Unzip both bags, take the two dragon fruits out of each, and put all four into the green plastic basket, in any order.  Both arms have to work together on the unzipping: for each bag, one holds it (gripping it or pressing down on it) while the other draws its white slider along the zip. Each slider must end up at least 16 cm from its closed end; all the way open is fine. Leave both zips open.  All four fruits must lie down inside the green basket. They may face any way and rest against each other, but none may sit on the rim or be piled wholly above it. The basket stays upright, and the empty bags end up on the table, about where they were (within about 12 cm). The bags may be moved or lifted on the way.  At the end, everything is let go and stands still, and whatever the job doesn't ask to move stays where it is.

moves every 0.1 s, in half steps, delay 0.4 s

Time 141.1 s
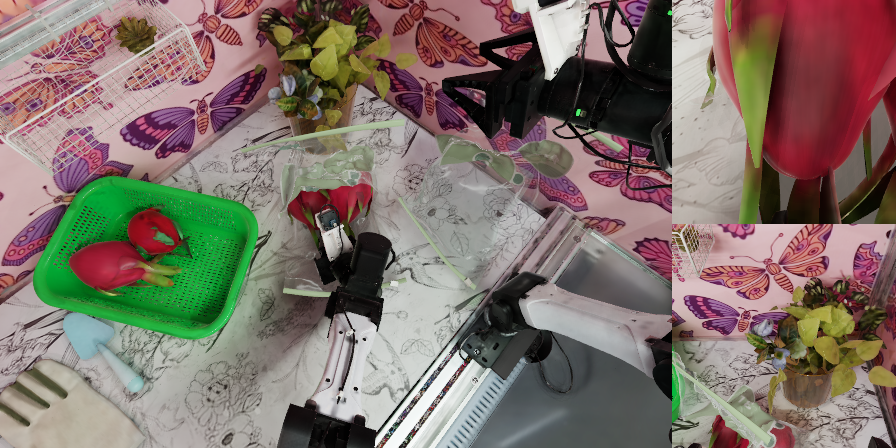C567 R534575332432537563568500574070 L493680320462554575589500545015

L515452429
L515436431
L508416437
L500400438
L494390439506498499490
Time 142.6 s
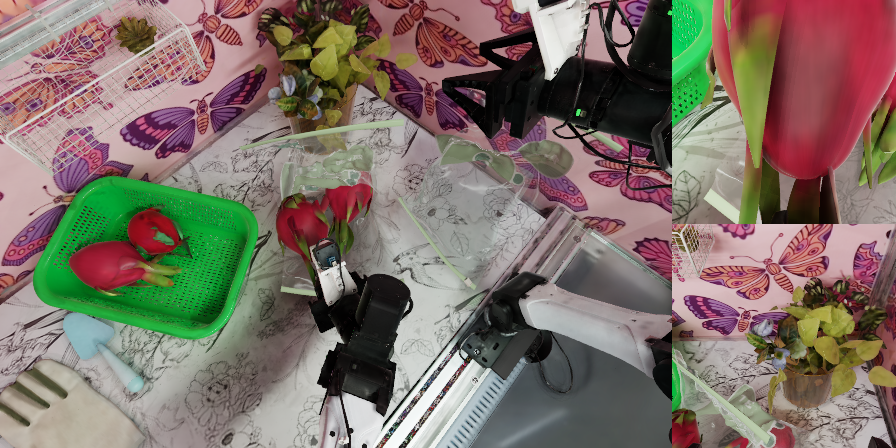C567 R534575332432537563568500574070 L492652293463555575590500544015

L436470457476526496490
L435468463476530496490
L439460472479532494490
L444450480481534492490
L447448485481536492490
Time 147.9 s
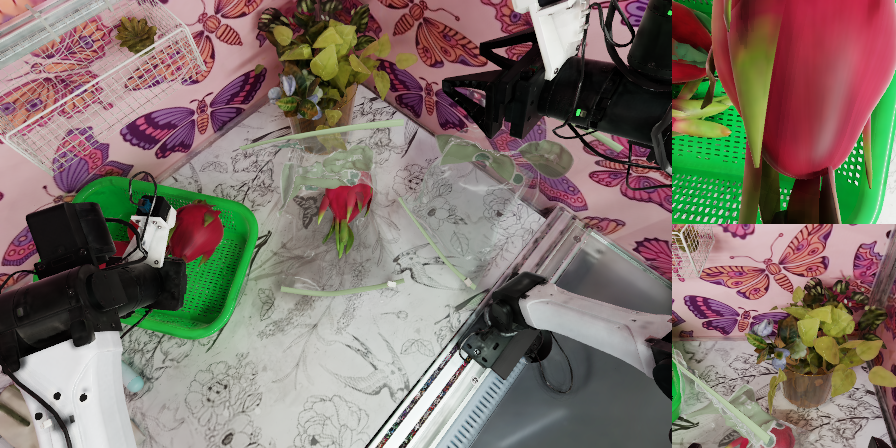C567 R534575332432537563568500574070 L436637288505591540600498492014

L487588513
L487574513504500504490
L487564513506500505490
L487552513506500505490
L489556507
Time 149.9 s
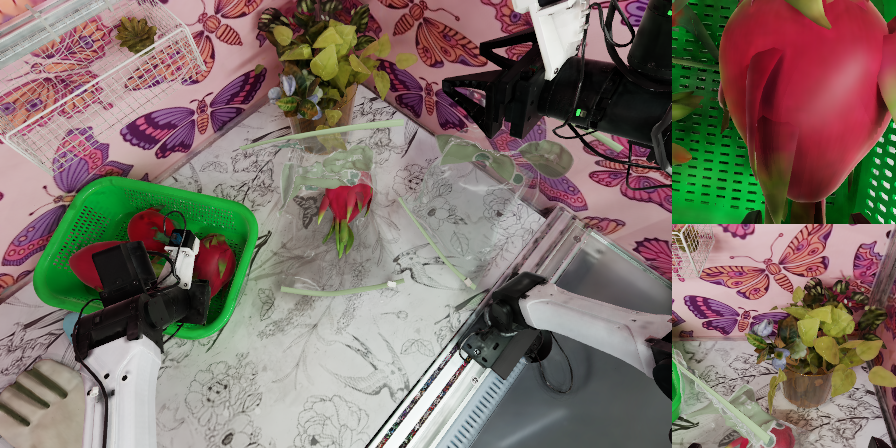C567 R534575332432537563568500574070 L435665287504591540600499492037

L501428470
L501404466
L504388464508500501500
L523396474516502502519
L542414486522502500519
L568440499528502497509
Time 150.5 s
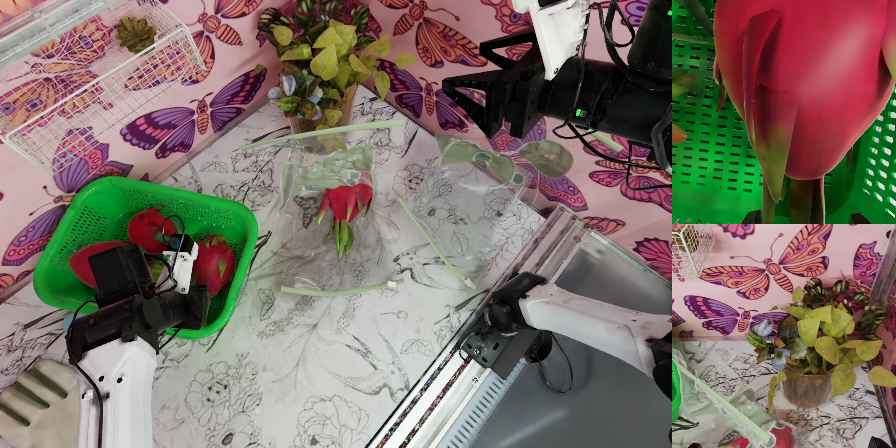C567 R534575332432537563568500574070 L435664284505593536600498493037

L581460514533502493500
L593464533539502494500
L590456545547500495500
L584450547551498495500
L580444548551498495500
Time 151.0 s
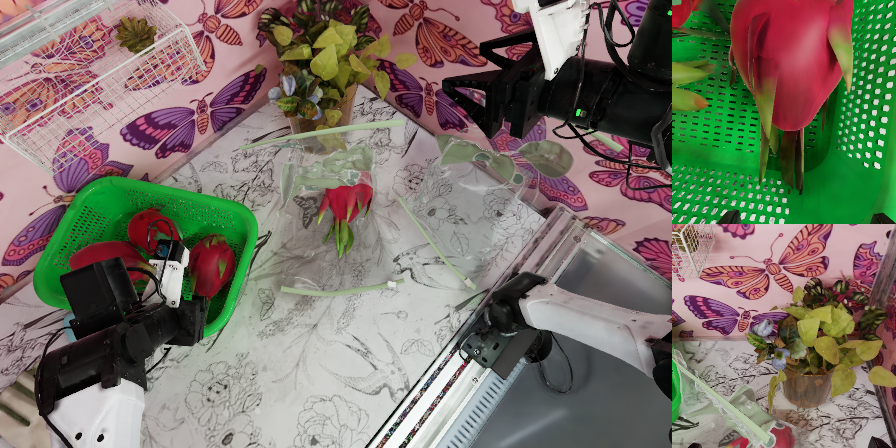C567 R534575332432537563568500574070 L439652278503590544600500493055

L577446550551498495500
L578452548549498495500
L576460544547496495500
L574464542545494494500
L570466541543494496500
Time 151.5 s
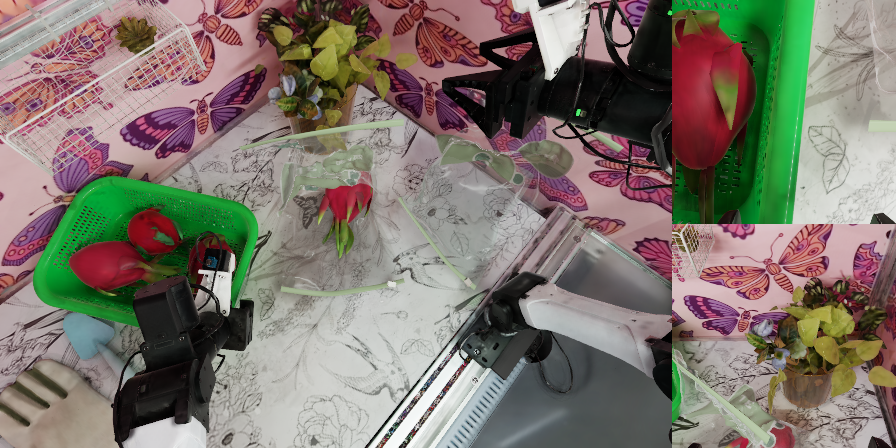C567 R534575332432537563568500574070 L457653281507580559599499490055

L570468539543494496500
L568470539543494496500
L569474537541492496500
L563474536539492496500
L555478536535492495500
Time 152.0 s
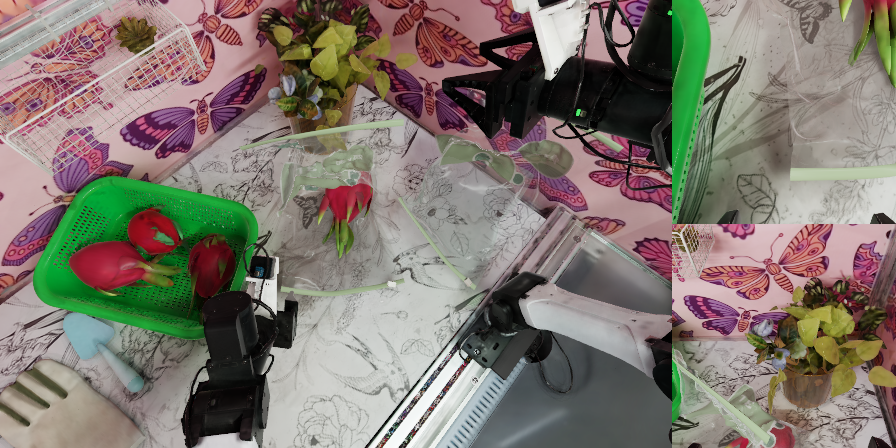C567 R534575332432537563568500574070 L474656285511568572599498487055

L541486530529492495500
L524492524520492496500
L520492520519492496500
L520490520517494496500
L522494516515494495500
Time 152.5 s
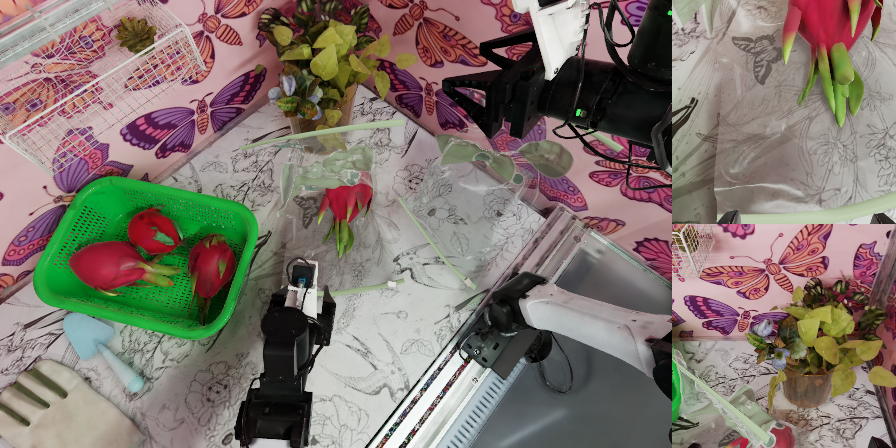C567 R534575332432537563568500574070 L488657288512555582599499486055

L523498514512496497500
L521500512510496497500
L519500512510496497500
L519500512510496497500
L517498510510496497500
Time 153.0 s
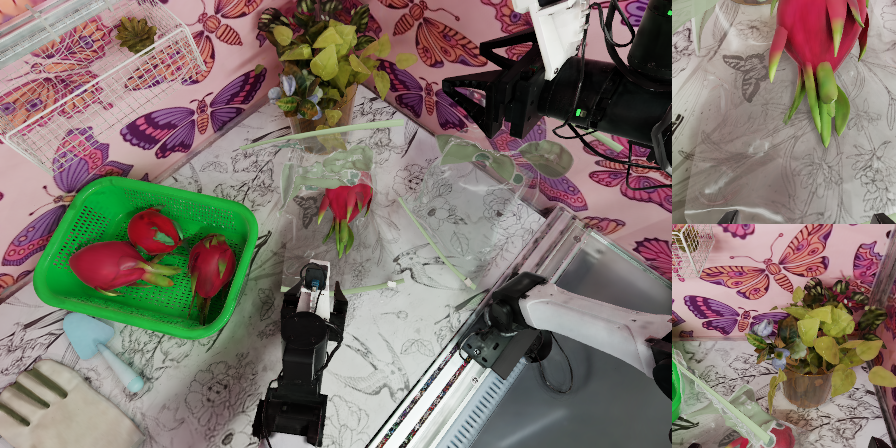C567 R534575332432537563568500574070 L492658290511549586599500487055

L511496509508496497500
L507494509506496497500
L505494509506496497500
L503496506504496496500
L505496507
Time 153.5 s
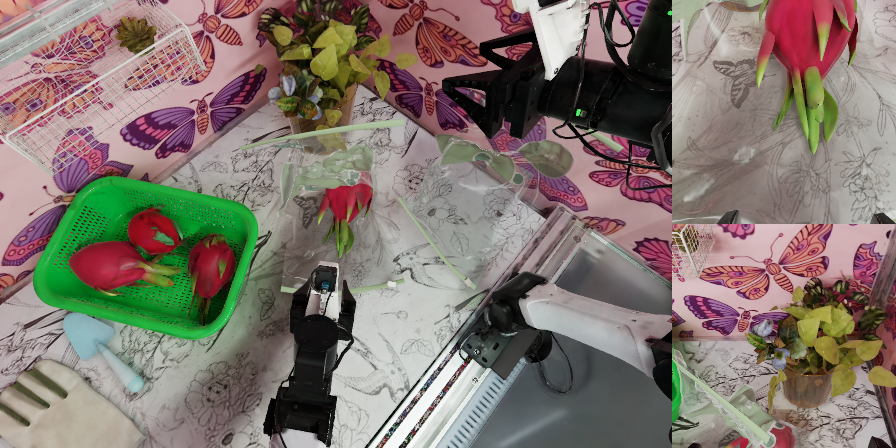C567 R534575332432537563568500574070 L496659291511546588599500487055

L506498505
L506498505
L502496504
L500496504
hold
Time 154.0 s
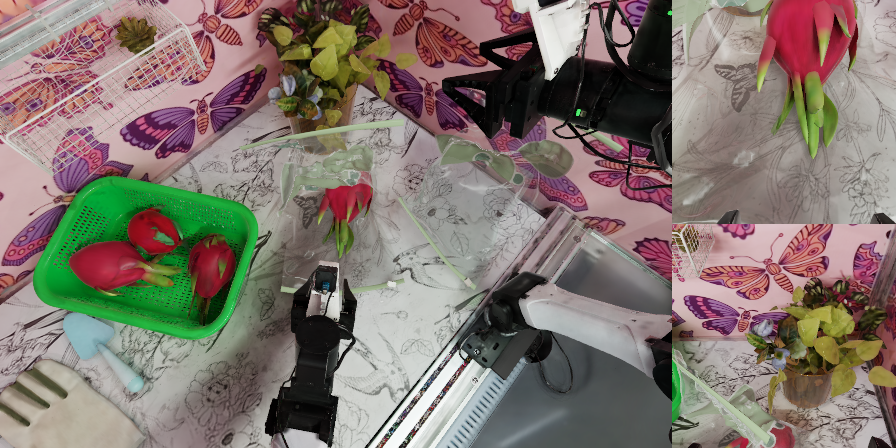C567 R534575332432537563568500574070 L496659291511545589599499488055

hold
hold
L506512525496502502500
L509526547492502501500
L513534568488502503500
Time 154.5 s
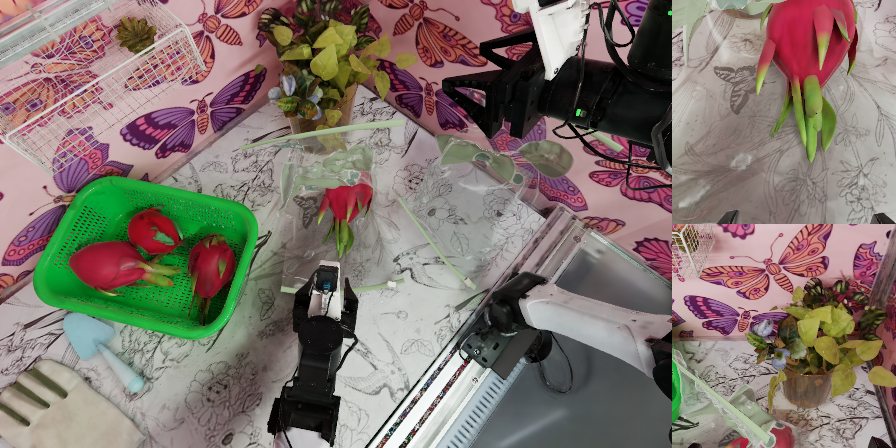C567 R534575332432537563568500574070 L496659292510544589599499489055

L515538570484502502500
L516540566482504502500
L516544564480504502500
L516550560478504502500
L516554556476504502500
L514554546480504502500
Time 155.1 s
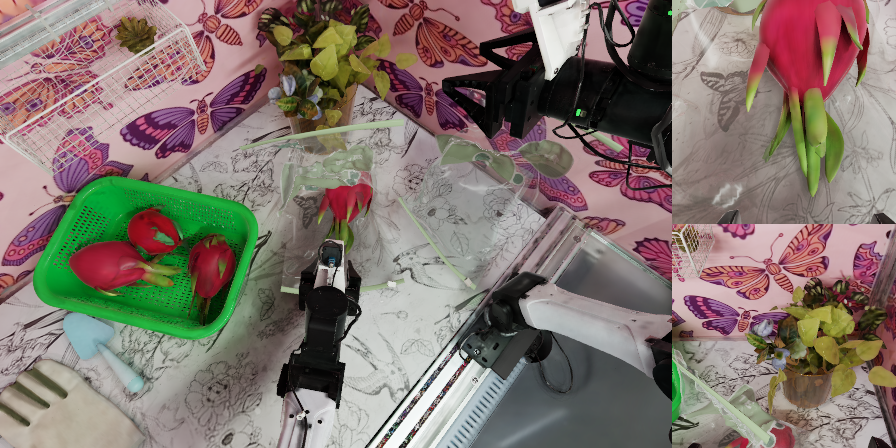C567 R534575332432537563568500574070 L498664303510547588599499489055

L511552535482504502500
L508552525486504501500
L508548525488504501500
L508540521492504499500
L508530519494504499500
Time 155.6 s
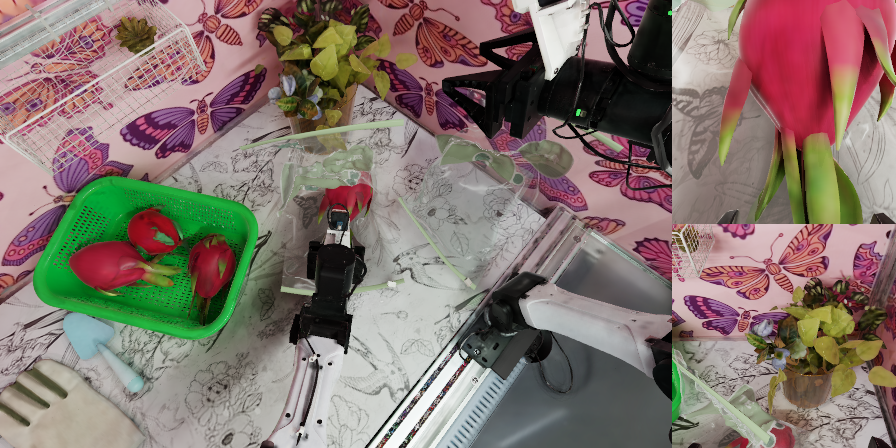C567 R534575332432537563568500574070 L500672317509554584599500489055

L507518511496504500500
L507506507496504498500
L506500503496504498493
L506500503496504498493
L506502501496504500486
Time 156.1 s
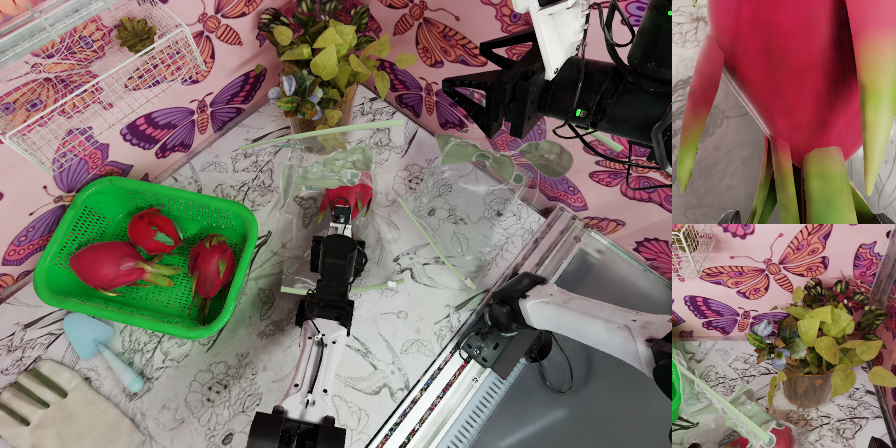C567 R534575332432537563568500574070 L501680322509558581599500489055

L506504499496504500486
L504504498496504500486
L502506498496504500486
L502506498498502500486
L502504498500502500486
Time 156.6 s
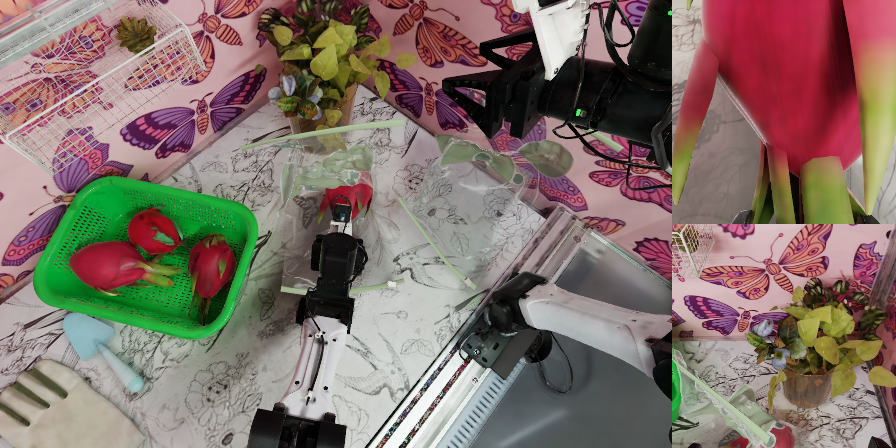C567 R534575332432537563568500574070 L502680323509557581599500489041

L500502500500500500487
L500500500500500500489
L500502500500500500490
L498500500500500500491
L498500500500500500495
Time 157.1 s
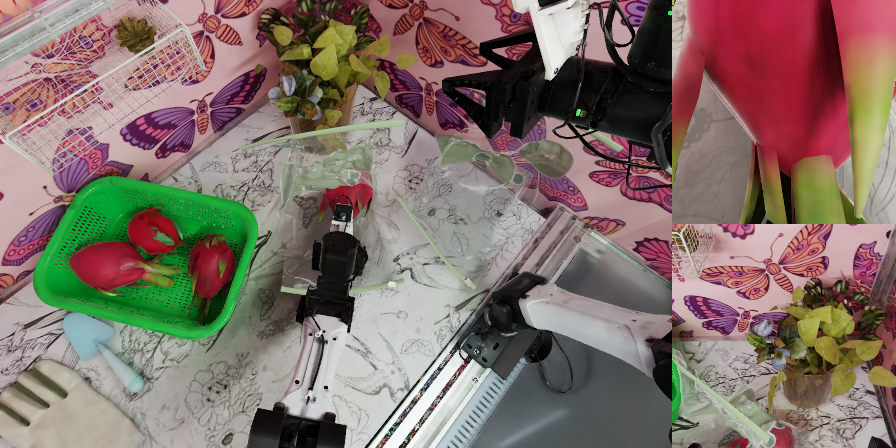C567 R534575332432537563568500574070 L503680322511559580599499487017

L500500500500500502495
L499492486500500502495
L499482472
L497480451
L495478433
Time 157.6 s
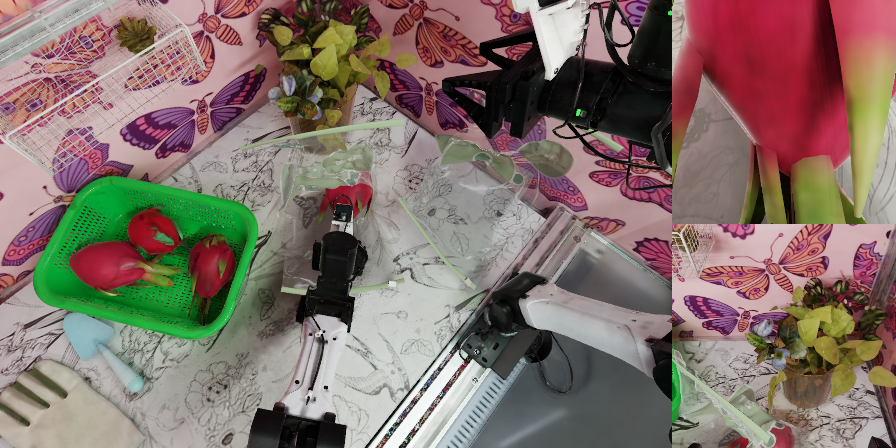C567 R534575332432537563568500574070 L503680322511559580599499487014

L495466425
L501456426
L507438428
L511422431
L511406435508496499490
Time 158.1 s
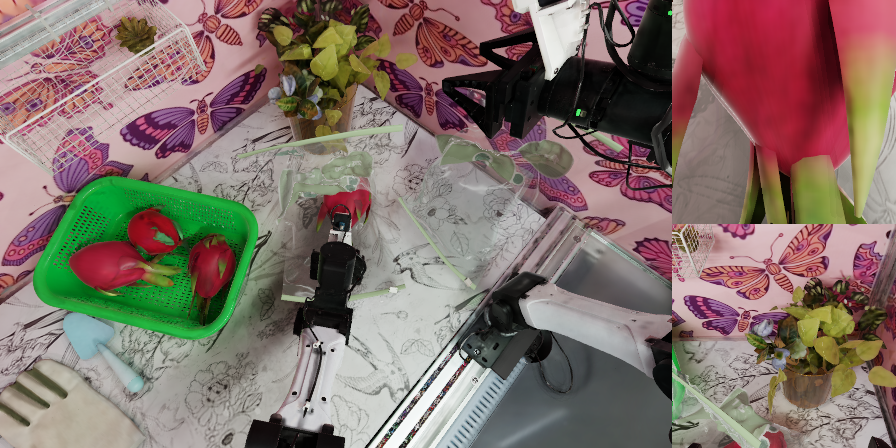C567 R534575332432537563568500574070 L502680316511559580599499487014

L506394440512494497490
L495386447512492497490
L483390450510488497490
L469394451508486497490
L459402448504484496490
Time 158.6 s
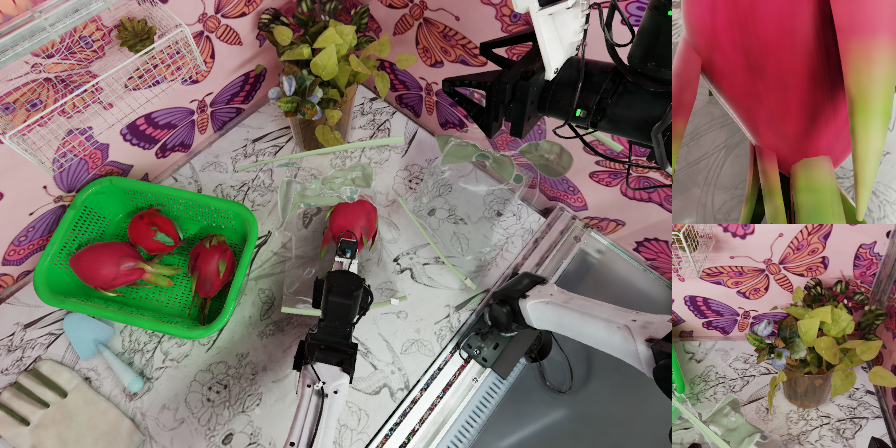C567 R534575332432537563568500574070 L504676300512564576599499485014

L453408447502484496490
L451412445500482498490
L439418450498480498490
L431424451496476498490
L422434456494472495490
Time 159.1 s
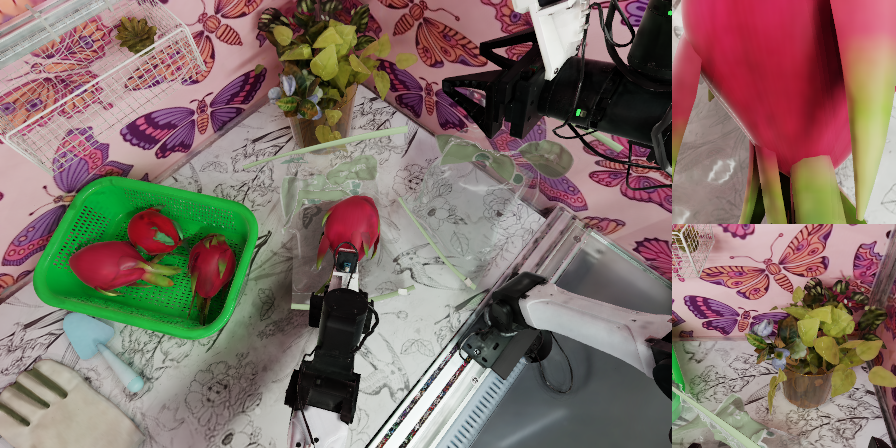C567 R534575332432537563568500574070 L503660291511562578599498487014

L419434462492468495490
L414432473493464493490
L411424481495462493490
L405424484495458493490
L403428482493458493490
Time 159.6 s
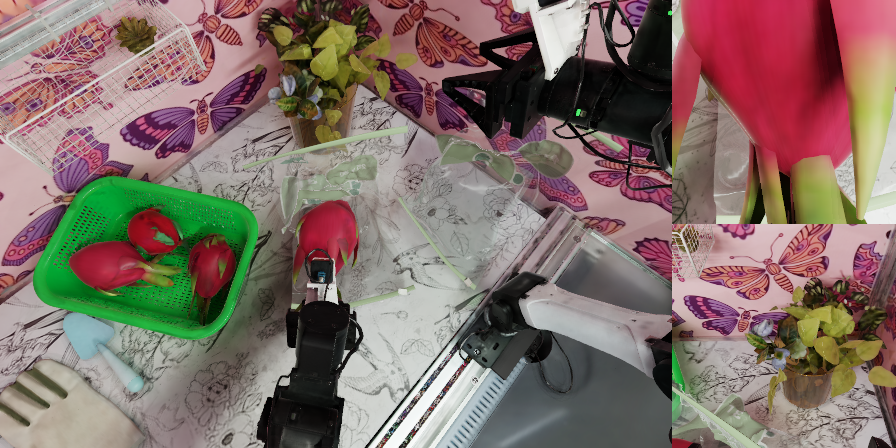C567 R534575332432537563568500574070 L493650283504567575600496498014

L403436480491456493490
L403448480489456493490
L403466482484454494490
L403482484480452494490
L403492484477452494490
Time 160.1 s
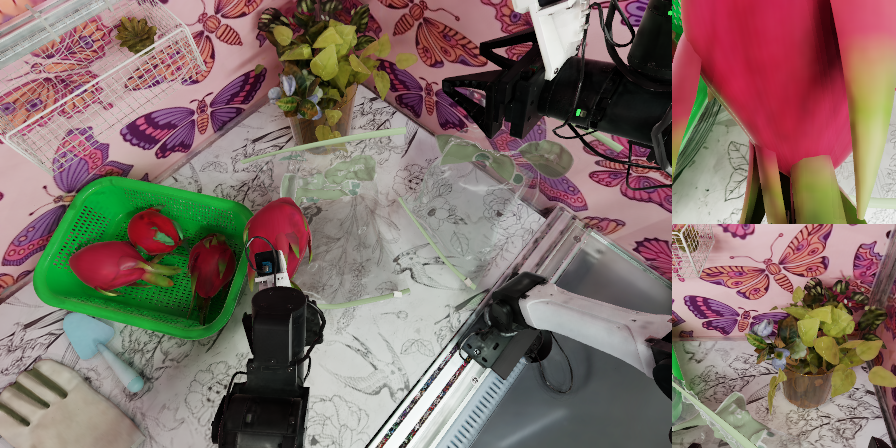C567 R534575332432537563568500574070 L477642281492573568598492520014

L401492484477450494490
L401490484479448494490
L401490482479448494490
L408492479479450494490
L418492476478456496490
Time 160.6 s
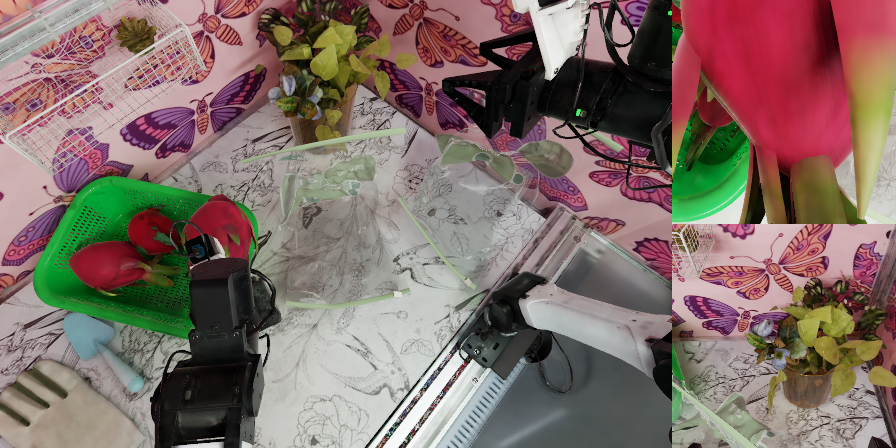C567 R534575332432537563568500574070 L460637282480580556589491545014

L432494473480462498490
L457494472484472500490
L463494470486476501490
L465490472488478501490
L460488478490478503490
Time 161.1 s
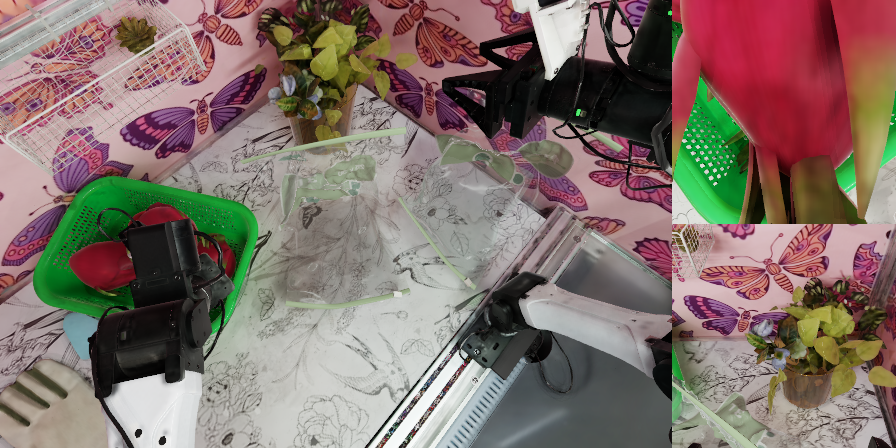C567 R534575332432537563568500574070 L443637284472588539573492568014

L460488480492480503490
L466490478492482503490
L468492479492482503490
L468490479491482505490
L468490481491484505490
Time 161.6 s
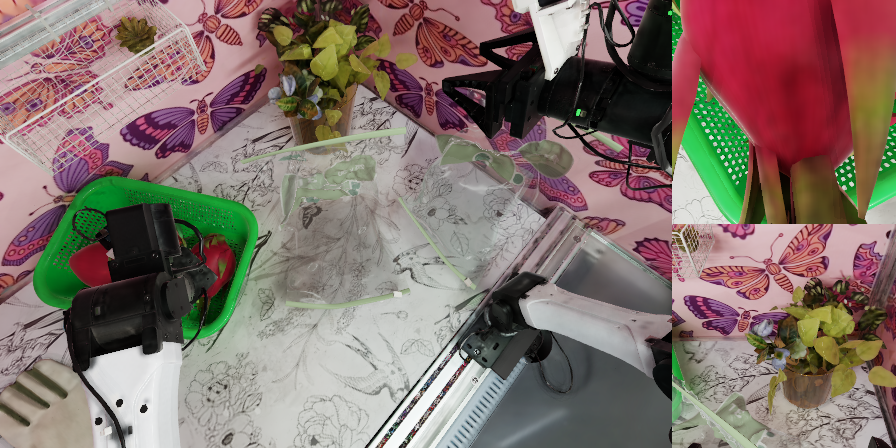C567 R534575332432537563568500574070 L437637284471591530565495576014

L472490479493486505490
L478490478493488505490
L482490476495490506490
L484488482495492508490
L483488484497492508490
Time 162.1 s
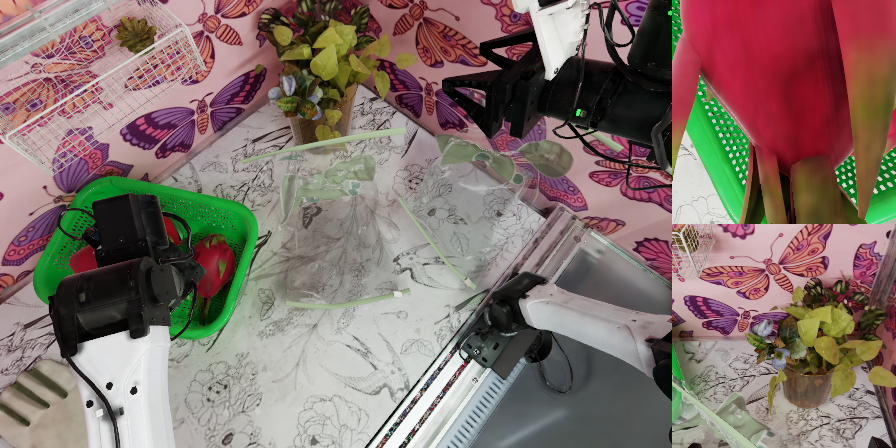C567 R534575332432537563568500573070 L434637284471592526560497580014

L483488484497492508490
L485490486497494506490
L489490489500496504490
L493490493
L498492498
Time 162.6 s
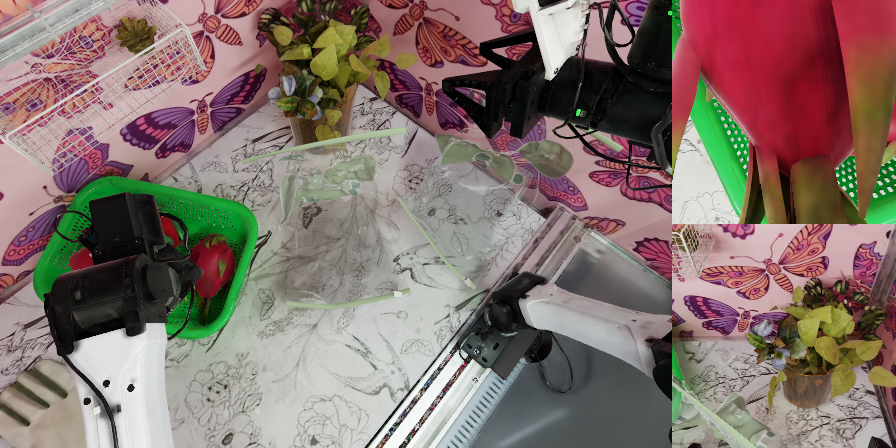C567 R534575332432537563568500573070 L433637283470592523558498582014

L502492498
L504494500
L504492500
L502494500
L502494500
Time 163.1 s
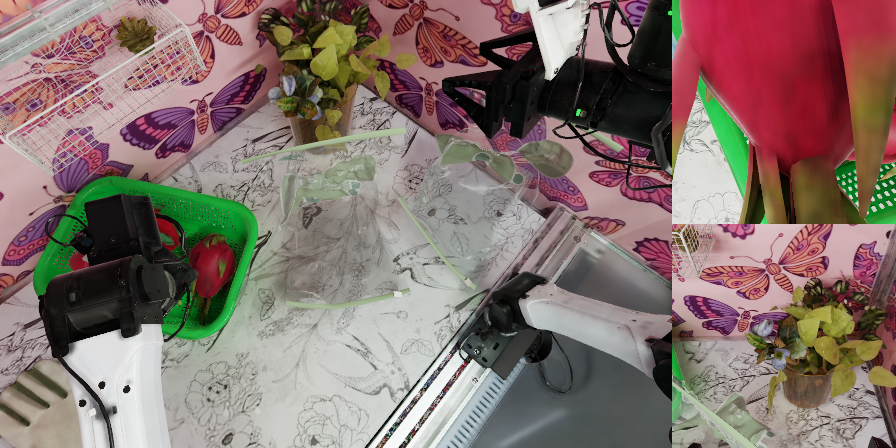C567 R534575332432537563568500573070 L431637281467592521556501583014

L502494500
L502494500
L502494500
L502494500
L502494500
L502494500
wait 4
L485510511502500500490
L468518519504500502490
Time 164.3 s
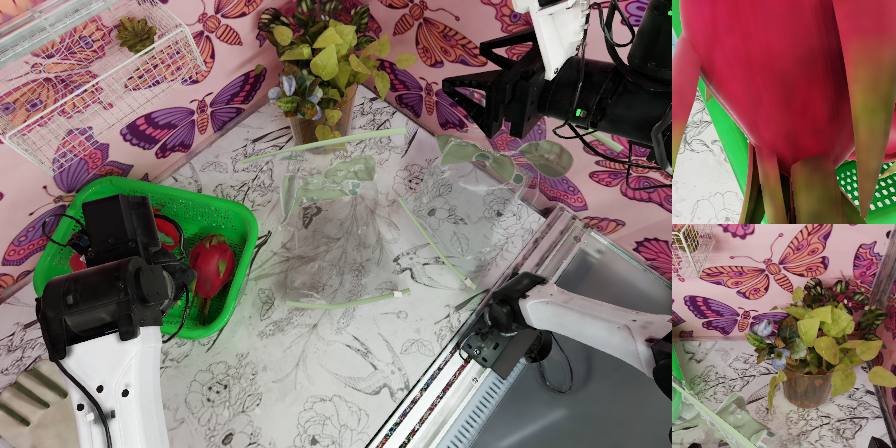C567 R534575332432537563568500574070 L431636281467592522556500583014

L468544519
L474572518
L487592513496500498490
L492582517
L492560523508502501490
L492554521508502501490
L492542519508502503490
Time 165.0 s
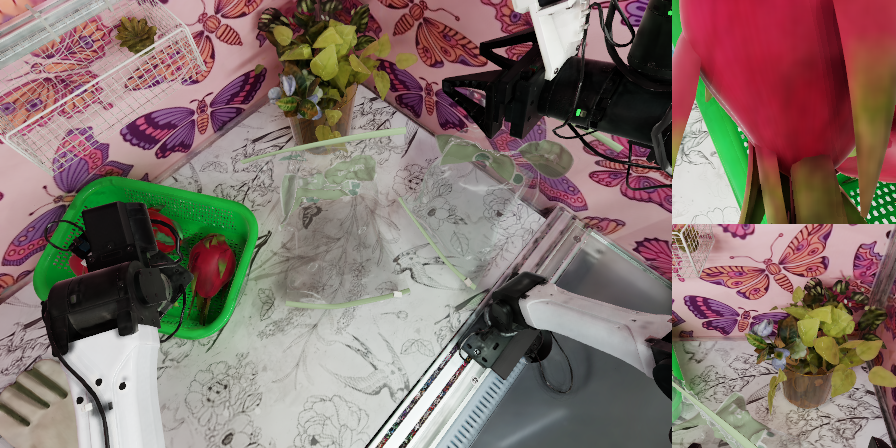C567 R534575332432537563568500574070 L428643281467592520555502584014

L494534518508500503490
L495528514508500501490
L495528510
L495522508
L495516506
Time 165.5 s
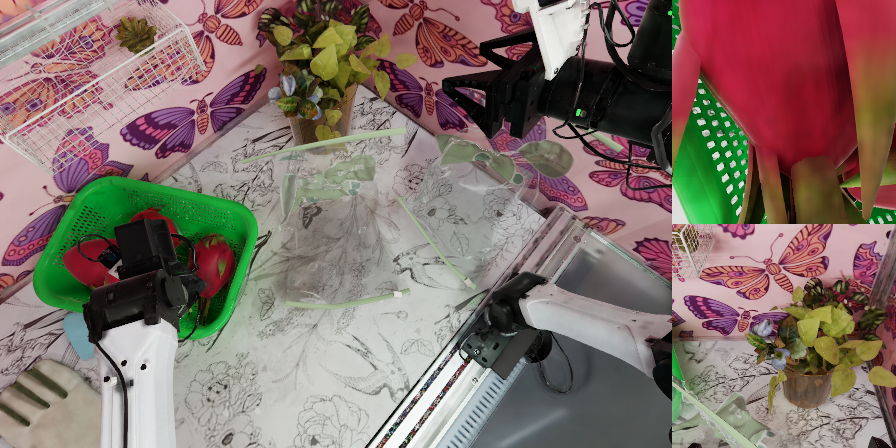C567 R534575332432537563568500574070 L428657282467593519555502583014

L498512504500500500524
L498512504500500500524
L498512504498500498518
L498512500
L500512496
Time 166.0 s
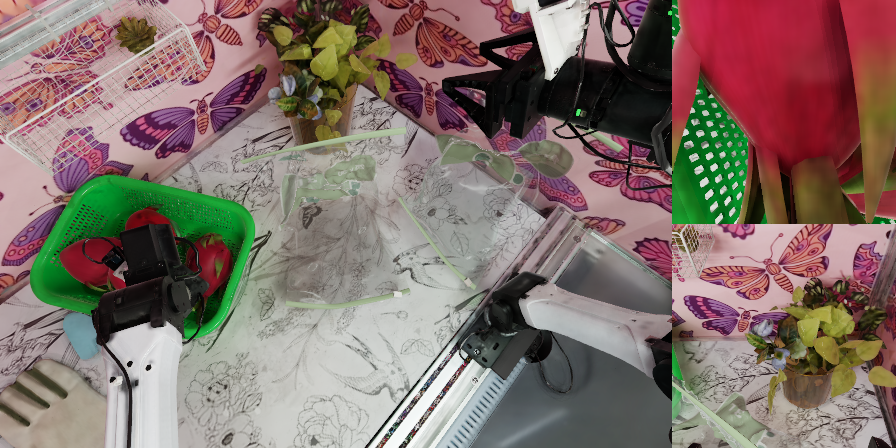C567 R534575332432537563568500573070 L428659283466592522555500583016

L500512496
L500512498
L500512498
L509490495
L515466491
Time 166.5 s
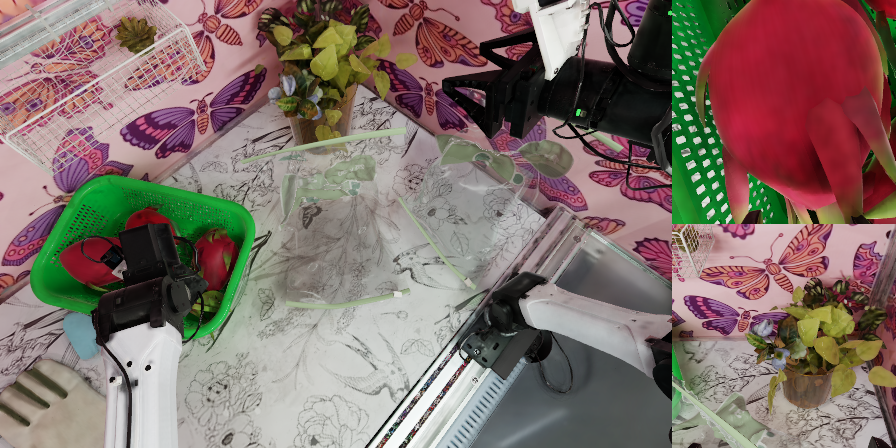C567 R534575332432537563568500573070 L427659284466591523555499583036

L521446486
L530434483
L537426472500502502500
L546416464504504502500
L545418452511516509500
